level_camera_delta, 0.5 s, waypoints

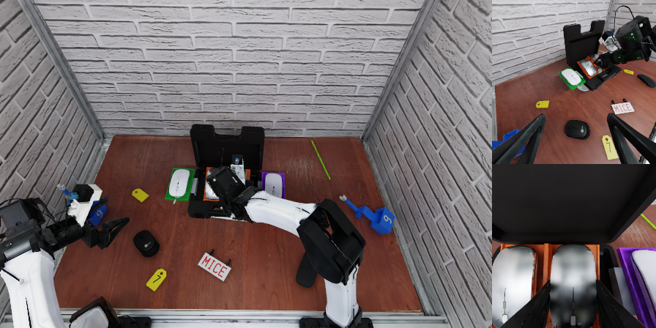R -16 756 531, 4 60 80, 100 0 -6, 56. L -335 637 358, 57 41 72, 78 1 -62, 91. Camera 881, 1 77 63, 100 -2 0

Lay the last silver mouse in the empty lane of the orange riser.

R501499499500500500515 L500500500500500500501
